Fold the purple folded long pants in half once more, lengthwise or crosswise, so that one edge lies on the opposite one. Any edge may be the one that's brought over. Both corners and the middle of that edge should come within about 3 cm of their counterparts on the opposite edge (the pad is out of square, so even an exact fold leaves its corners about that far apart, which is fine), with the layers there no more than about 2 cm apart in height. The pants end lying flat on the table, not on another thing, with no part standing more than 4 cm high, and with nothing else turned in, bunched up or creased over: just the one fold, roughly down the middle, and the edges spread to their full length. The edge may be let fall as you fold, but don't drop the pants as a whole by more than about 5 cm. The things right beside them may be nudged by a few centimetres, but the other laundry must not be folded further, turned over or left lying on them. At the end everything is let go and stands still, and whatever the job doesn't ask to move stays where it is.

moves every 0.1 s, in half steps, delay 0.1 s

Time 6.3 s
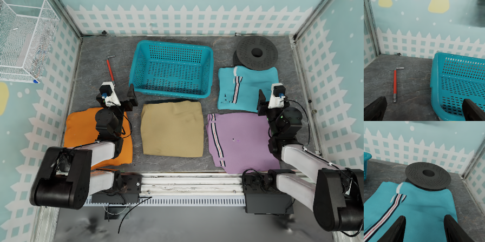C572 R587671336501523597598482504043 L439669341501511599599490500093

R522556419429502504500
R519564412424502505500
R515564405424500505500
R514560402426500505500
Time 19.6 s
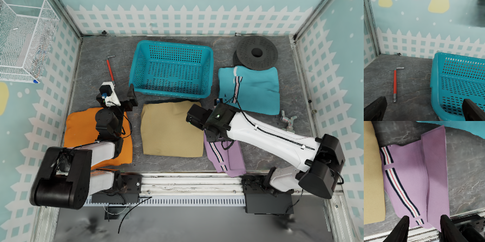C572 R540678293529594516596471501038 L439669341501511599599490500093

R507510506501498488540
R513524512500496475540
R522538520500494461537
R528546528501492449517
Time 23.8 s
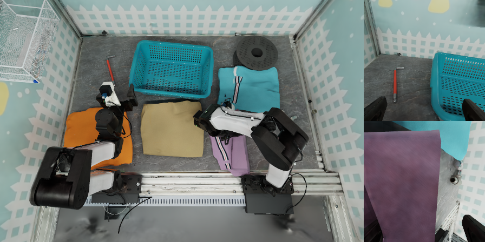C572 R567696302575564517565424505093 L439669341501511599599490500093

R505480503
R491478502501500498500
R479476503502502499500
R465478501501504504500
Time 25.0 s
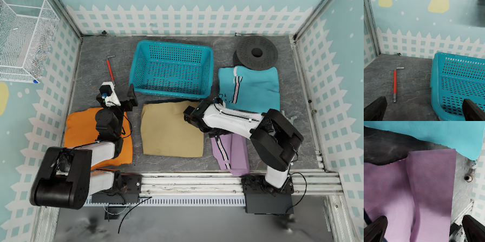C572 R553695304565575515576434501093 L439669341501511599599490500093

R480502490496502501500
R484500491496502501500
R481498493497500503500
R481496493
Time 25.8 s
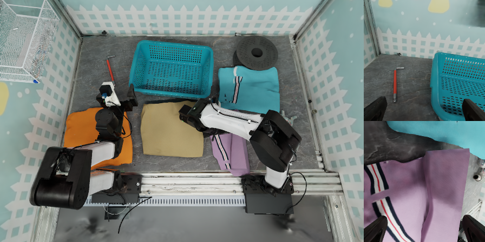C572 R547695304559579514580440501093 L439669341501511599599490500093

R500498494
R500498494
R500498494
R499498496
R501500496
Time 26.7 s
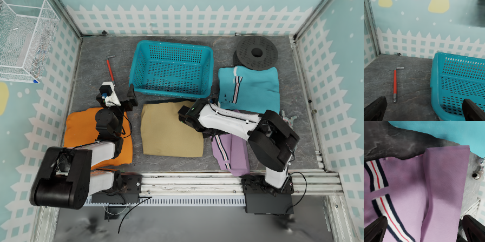C572 R547694303561578513579439501093 L439669341501511599599490500093

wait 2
R514502502499496487500
R531504502501492473500
R549504503502492461500
R565500505504494453500
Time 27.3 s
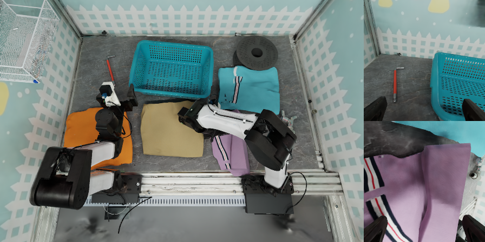C572 R549695302565575513575434503093 L439669341501511599599490500093

R575494506504496453500
R581490505504496455500
R579490507504496468500
R579494507504498478500
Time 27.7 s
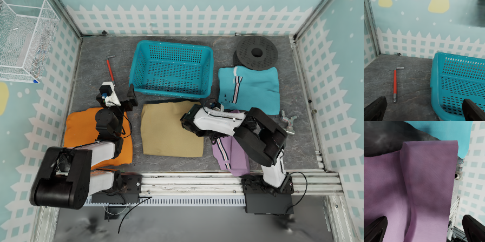C572 R557696302578561515561421504093 L439669341501511599599490500093

R566496507503498488500
R551498510
R530496512505498503500
R515492512505498505500
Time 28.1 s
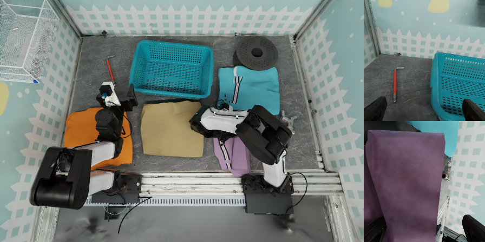C572 R567695301583553515553415505093 L439669341501511599599490500093

R505482512505498503500
R501472511505498503500
R493462511505498503500
R487454509505498503500
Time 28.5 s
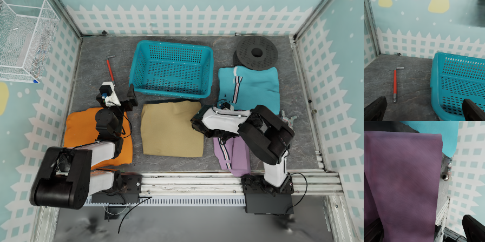C572 R567695302583554515554416504093 L439669341501511599599490500093

R486456507
R489462503
R488468499
R488470497
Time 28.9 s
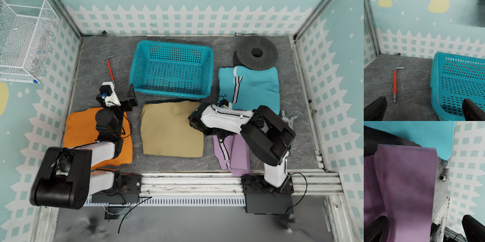C572 R564691303582555516555417503093 L439669341501511599599490500093

R495476497
R501482496
R505486495
R505486497
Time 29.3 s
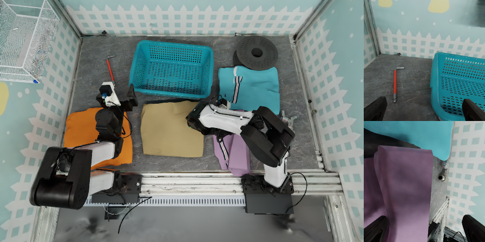C572 R563689303582555517556417503093 L439669341501511599599490500093

R505486497
R505488497
R503488497
R502490499
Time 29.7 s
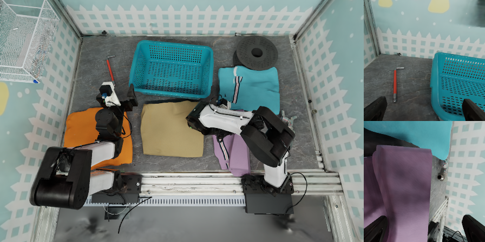C572 R563689303582555516555416503093 L439669341501511599599490500093

R502492499
R500494500
hold
hold
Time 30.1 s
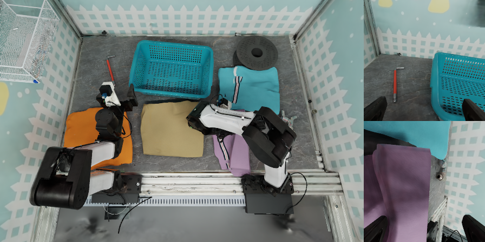C572 R563688303582555516555416503093 L439669341501511599599490500093

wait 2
R494500500501498502500
R489500501503496505500
R481500501502496507500
R475502500502496507500
R473506501500498508500
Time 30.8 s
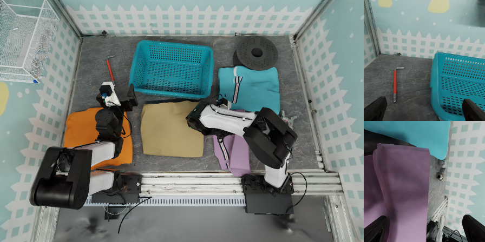C572 R562687303581556517556417503093 L439669341501511599599490500093

R473510501499498510500
R473514499500500508500
R471516501498498508500
R469520500498498508500
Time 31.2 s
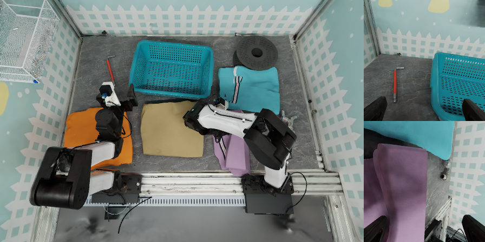C572 R559687303579559518560420502093 L439669341501511599599490500093

R469526500498498506500
R469532500497498505500
R469538500
R477536502
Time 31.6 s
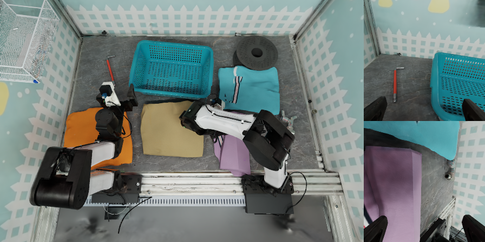C572 R554687303576562518563422503093 L439669341501511599599490500093

R477534502498500506500
R477534502500500508500
R474534503501498513500
R472532503500498515500
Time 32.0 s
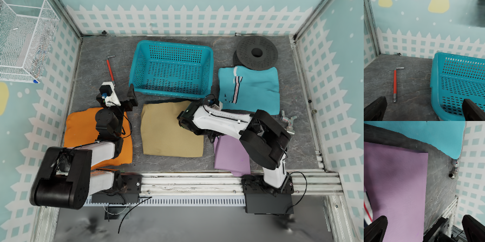C572 R552689302575564517565424503093 L439669341501511599599490500093

R470530504500498516500
R470526504499496518500
R474522503500496516500
R478516505501496513500
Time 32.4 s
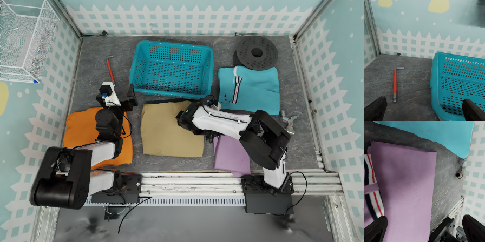C572 R550692302571568516569428503093 L439669341501511599599490500093

R484512504502496509500
R486512505500496506500
R488512505500496506500
R488512505500496506500
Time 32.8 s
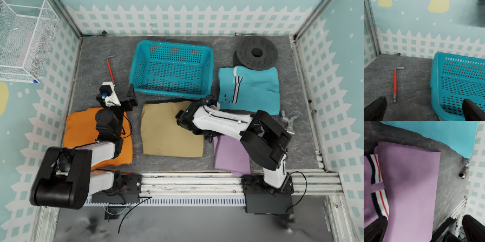C572 R549692302570570516571429503093 L439669341501511599599490500093

R490510506501496504500
R493506502
R498504501
hold
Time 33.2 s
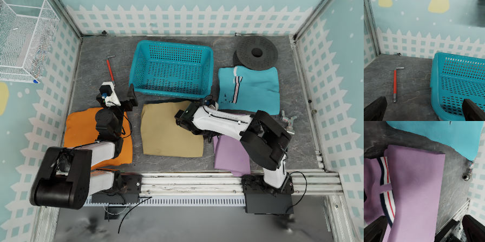C572 R547693303567572517572431504093 L439669341501511599599490500093

hold
hold
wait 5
R501484496500502508500
R498468493501502519500
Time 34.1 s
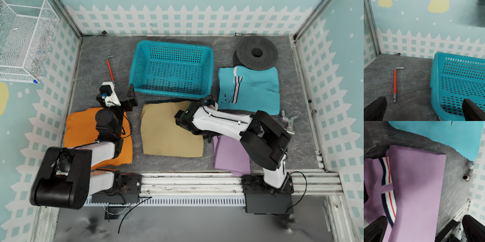C572 R547693303567572517573431504093 L439669341501511599599490500093

R497442489501502533500
R495424486502504546500
R496416484501504552500
R498420485498504553500
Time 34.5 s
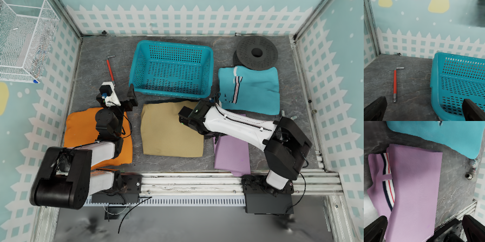C572 R547684301554582519583444502093 L439669341501511599599490500093

R497452489495504536500
R496484493493500519500
R495506495492500506500
R496510499493500502500
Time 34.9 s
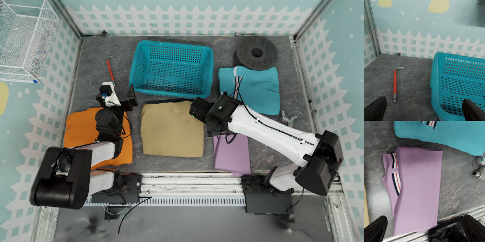C572 R547675299538590519592461501093 L439669341501511599599490500093

R498510501
R497508503
R497508503
R497506503
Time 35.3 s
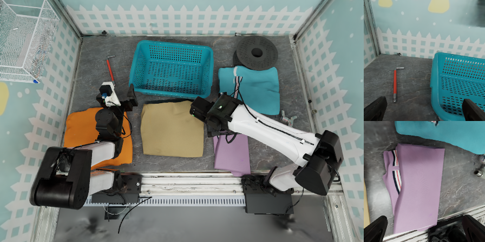C572 R547675299538591517592461502093 L439669341501511599599490500093

R497504503
R497502503
hold
hold
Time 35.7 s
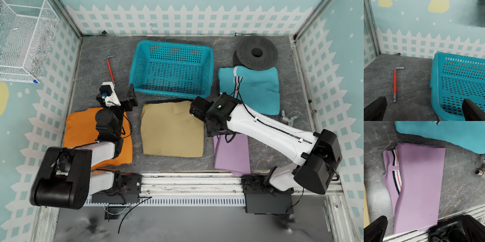C572 R546676299538591516592461502093 L439669341501511599599490500093

hold
hold
hold
hold
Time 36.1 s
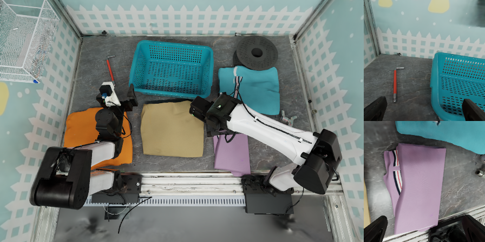C572 R546676299538591516592462502093 L439669341501511599599490500093

hold
hold
hold
hold
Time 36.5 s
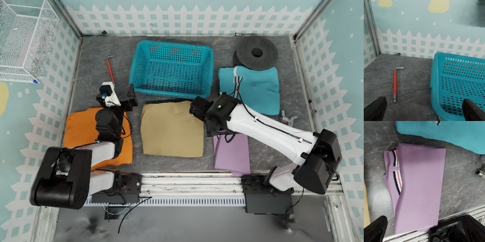C572 R546676299538591516592462502093 L439669341501511599599490500093

hold
hold
hold
hold
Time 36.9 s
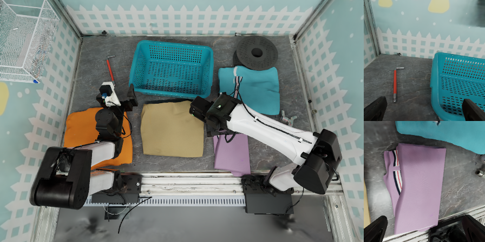C572 R546676299538591516592462502093 L439669341501511599599490500093

done
